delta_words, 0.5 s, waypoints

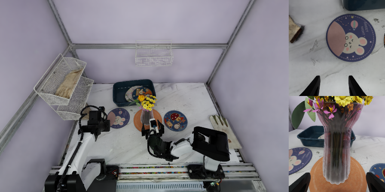R 42 746 388, -19 15 97, 98 -3 20, 92. L -253 762 389, 0 83 56, 100 0 1, 43. Camera 877, 0 77 64, 100 0 0

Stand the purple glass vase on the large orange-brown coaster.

done
